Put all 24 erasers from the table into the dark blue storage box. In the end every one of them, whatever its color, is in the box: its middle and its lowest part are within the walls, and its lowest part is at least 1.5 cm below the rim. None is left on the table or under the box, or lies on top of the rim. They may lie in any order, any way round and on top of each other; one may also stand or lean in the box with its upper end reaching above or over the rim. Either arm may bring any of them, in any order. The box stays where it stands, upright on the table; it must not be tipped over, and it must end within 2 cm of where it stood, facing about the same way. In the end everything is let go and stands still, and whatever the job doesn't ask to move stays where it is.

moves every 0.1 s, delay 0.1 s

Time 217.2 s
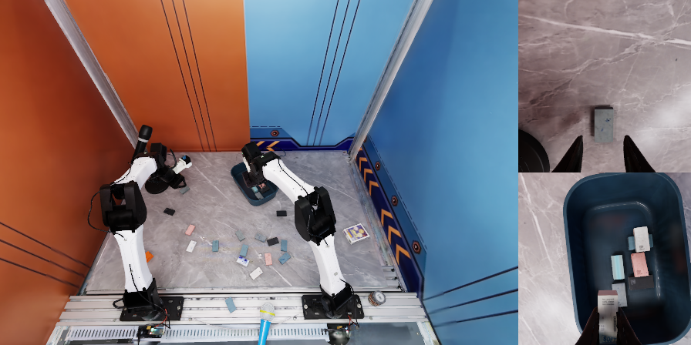C550 R495696400481590539589498546015 L413709404524593528578499437038

R487504540507490504490 L500511493497501503500
R489501531507491504490 L500511492496501502500
R492495518506494504490 L500510491495500502500
R493488514506495504490 L500510491495500502500
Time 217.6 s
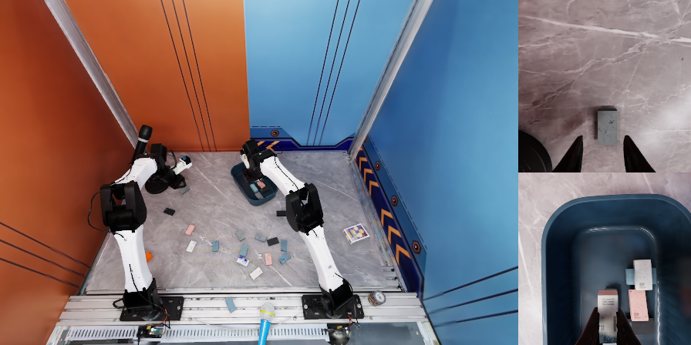C550 R493702409478589539586498552015 L412709404524593529577500437038

R494484511506497504490 L500509491495500502500
R495483510505498504490 L501509491496500501500
R495484510505498503490 L502507492496500500500
R496484510505498503490 L502505495
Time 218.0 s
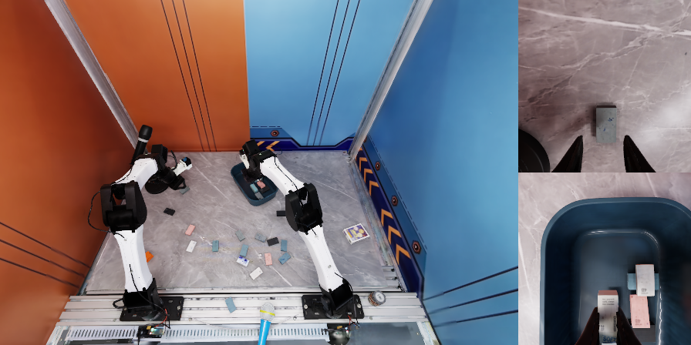C550 R492702410476589540585499553015 L412711402522594526577499437038

R497486508504499503490
R499493504
R499497502
R499497501 L500499502
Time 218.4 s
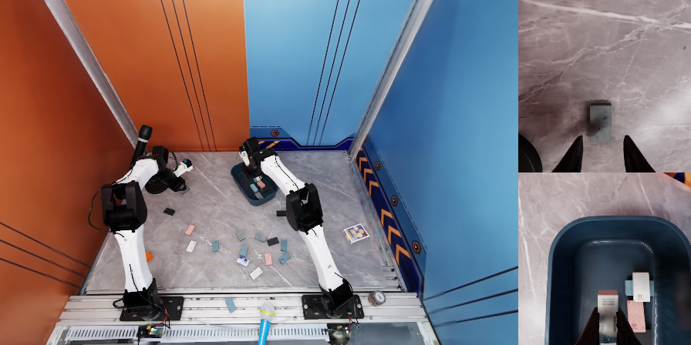C550 R492699412474587542584499554015 L412712401522594524577498437038

R499497500 L500498502
L500498502
L500498502
L500498502
L500498502
L500498502
R499508501 L498509503
R498517503 L496521503501499500500
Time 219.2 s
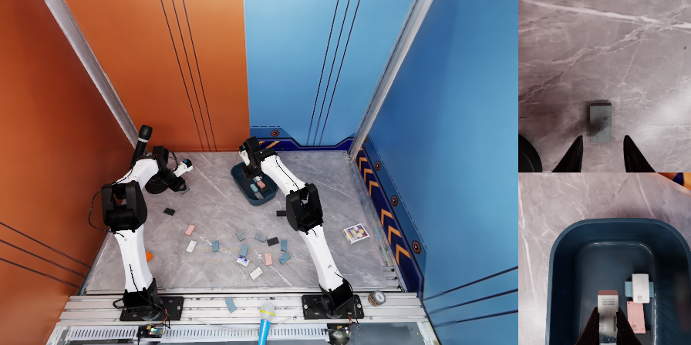C550 R491699412473586543584499554015 L412712402522594524577498437038

R497533505 L497526503
R496548505 L499527501
R496554505 L500521501
R497554504 L499515502
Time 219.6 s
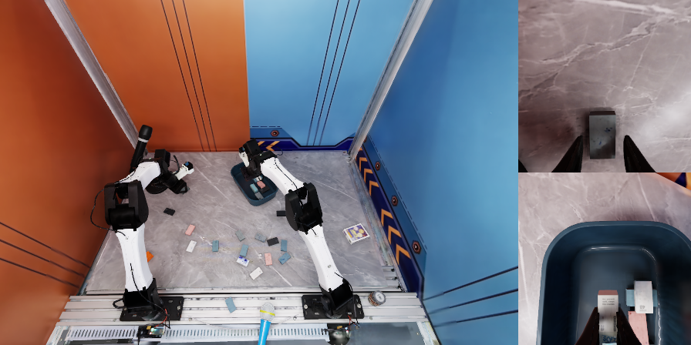C550 R490706414473586544584499554015 L412718402522594524577498437038

R498543503 L499512501
R499530502 L499513499
R499519502500500500515 L500515497
R500515500500500499515 L500516497
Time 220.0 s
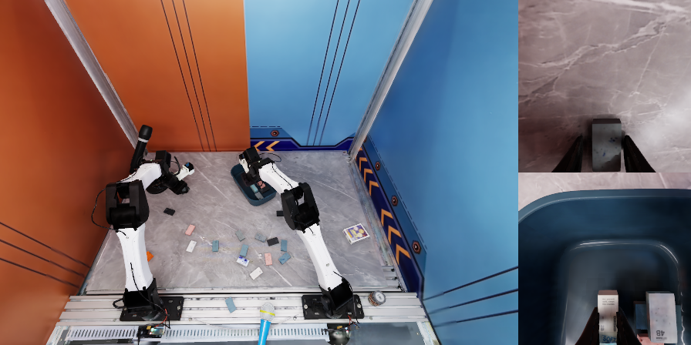C550 R490714416473586544584499554016 L412720404522594526577500436038

R502504496499500499513 L500517496
R504494492497500498500 L499519494
R511473484496494497500 L499519493497499500473
R515452478496488496500 L499519492497499500473
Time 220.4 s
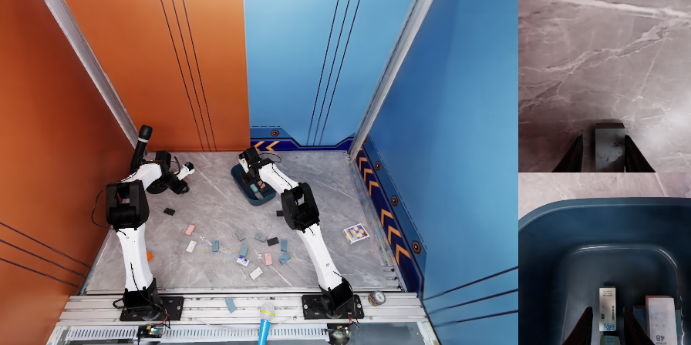C550 R490715416473586544584499555030 L413720405523593528577500436032

R525433466497478495500 L498518492496499501485
R536418458499470496500 L497518491496499501488
R549428445499465495509 L497508491496499501488
R557452433497462493509 L498499492496499501488
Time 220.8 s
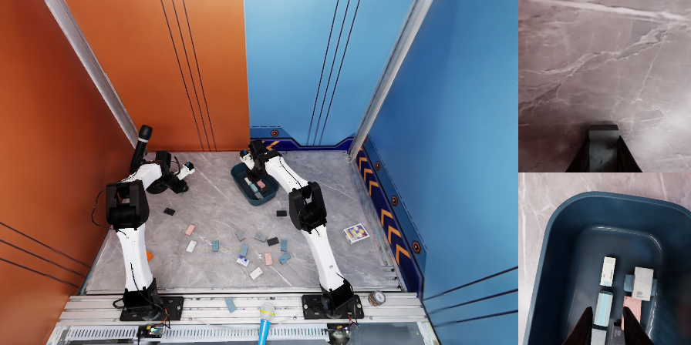C550 R499695407467587536569496572034 L413720405523593529577500436024

R559486424493459491505 L501477493497499500490
R556506423492458491500 L503456495498499499490
R552522424492456492500 L512432501503500497490
R550528426493456493500 L521413508508500494490
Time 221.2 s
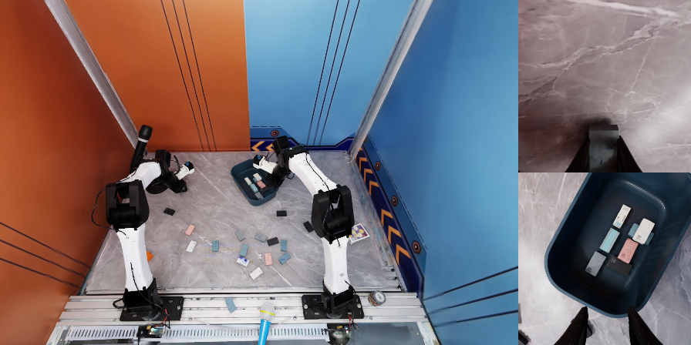C550 R517692390465591521543495590038 L413717404523594525577498437024

R536537440495458495500 L542411509510501492490
R523544453496461496500 L559411510511502490490
R508541469497470498500 L574427510511502489490
R500536480498478500500 L582444510511502488490
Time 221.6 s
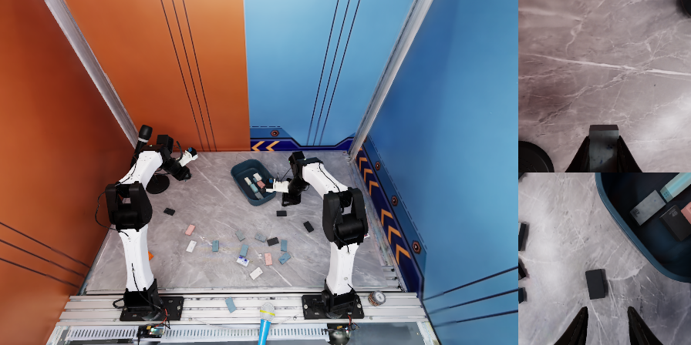C550 R530705374468595503505499600038 L427696410528590533576500435024

R497524487498487501500 L584461511510500488490
R497517488496492501500 L583467516512499488490
R498511487495496501500 L582469524514498487490
R498508486494497500500 L582476529515498487490
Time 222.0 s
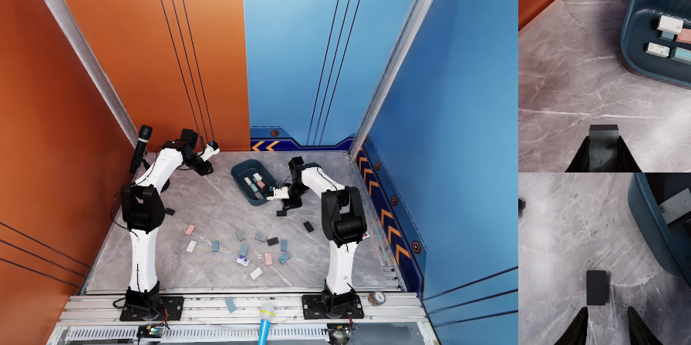C550 R530709375467594504495494600038 L455690411537585537573498432024

R498509485493498500500 L581487530513498488490
R498509484493498500500 L580494529512498489490
R498508484493499500500 L571501527512497490490
R499506486494499500500 L562504525512497490490
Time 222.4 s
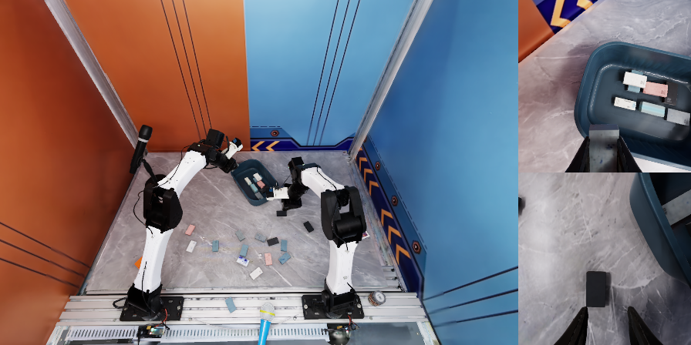C550 R530710374467594502494495600038 L479692417544579542571497430024

R500503491496500500500 L540505522512497491490
R500501496 L525504521512497492490
L508494519511496493490
L501488517509496495490
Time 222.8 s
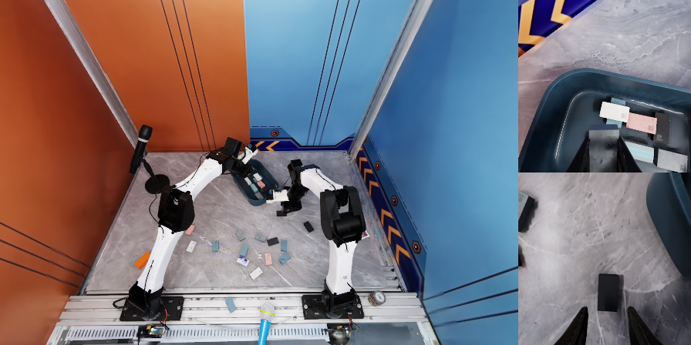C550 R529711371467594498493500600038 L493701418549575545571497429024

L501481514508497495490
L501479513507498496490
L500480510506498497490
L499482509506499497490
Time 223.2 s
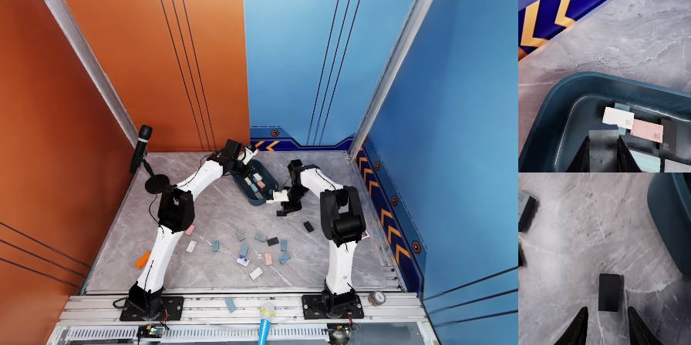C550 R530711371467594498493500600038 L494701420549573548572497430024

L499482509506499497490
L499484507505499498490
L498487504503499498490
L498489501
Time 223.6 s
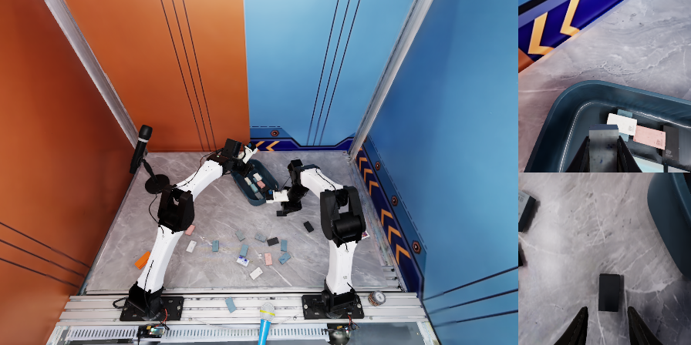C550 R530711371467594498493500600038 L494700422550570551572499431024

L499491500
L500492499
L500492498
L500493498
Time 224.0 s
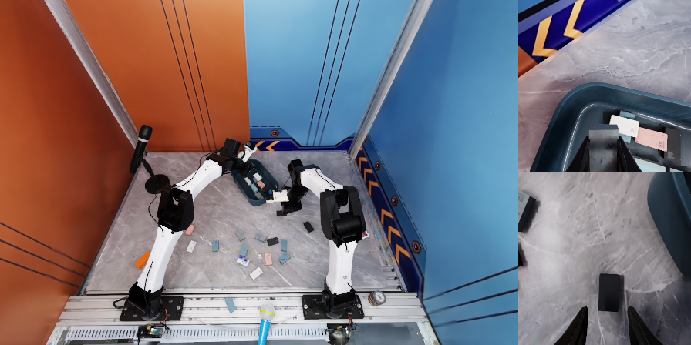C550 R530711371467594498493500600038 L494698423550569552573499431024

L500496498
hold
L500503499
L500505499
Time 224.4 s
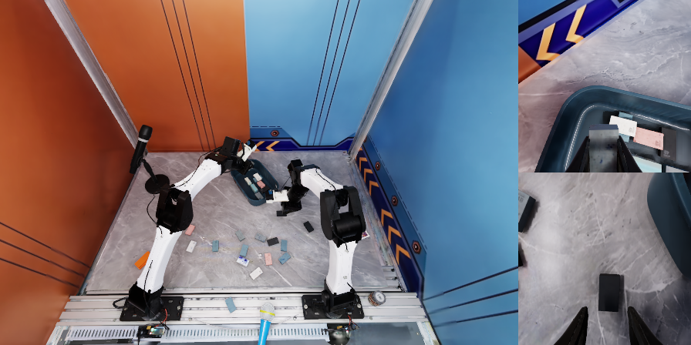C550 R530711371467594498493500600038 L494696422550568553573499431024

L500504499
L500504499
L501503499
L501502500
L501502500
L501502500
L501502500
R500511502500503500500 L503513502
R499521504500506500500 L505524504
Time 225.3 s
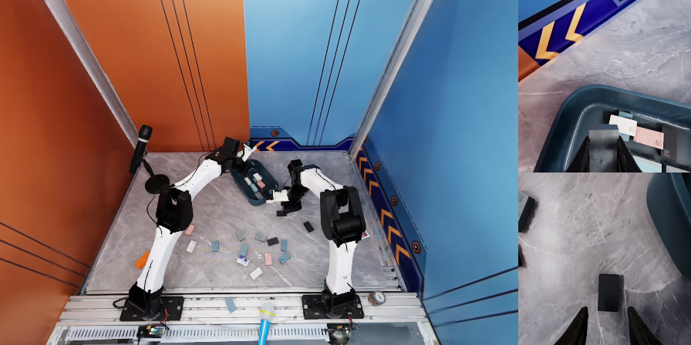C550 R529711371467594498494500600038 L494697422550569552573499431024

R498525503500505500500 L508538507
R497522504500504500500 L510553508
R497514506 L509559506497500502490
R498508507 L507557502496501502490
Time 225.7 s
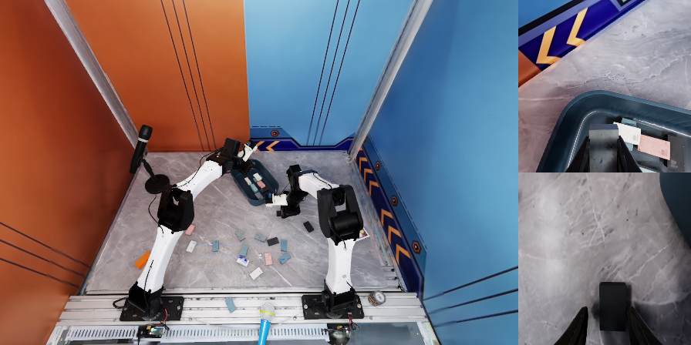C550 R529719371467594497498502600038 L495702425551567554573499432024

R499506506 L504541500497500502515
R499507503 L504526501499500501515
R500507502 L503508500500500501512
R500508501 L502498498
